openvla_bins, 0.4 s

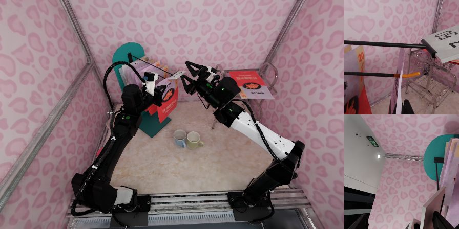R 55 -182 590, -67 -72 18, -24 44 87, 69. L -38 -127 669, 63 -59 50, 78 43 -46, 4. Camera 870, 0 -66 -75

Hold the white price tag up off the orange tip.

128 128 128 128 128 128 185 127 127 128 128 128 128 3
